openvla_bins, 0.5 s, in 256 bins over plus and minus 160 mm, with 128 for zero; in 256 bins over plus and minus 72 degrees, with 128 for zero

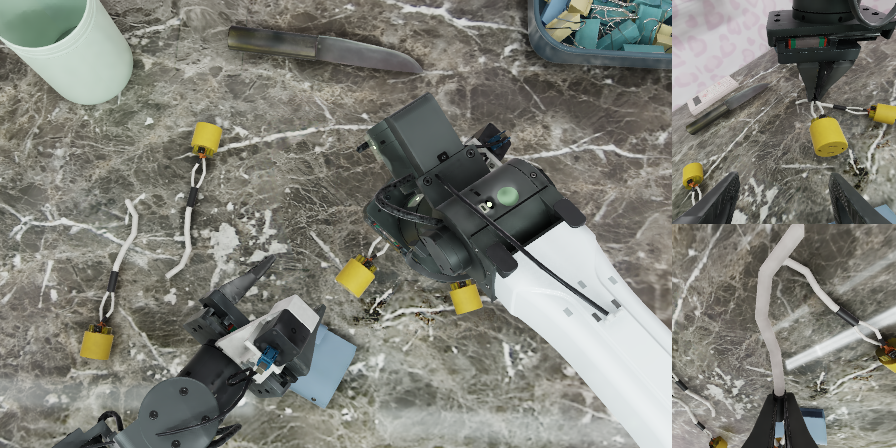R 67 1 678, -19 2 98, 73 68 12, 8. L -45 65 632, 57 -66 50, 69 71 16, 67. Camera 768, 2 -16 -99

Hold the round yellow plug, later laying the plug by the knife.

121 124 128 128 127 129 0 134 134 135 127 127 130 183
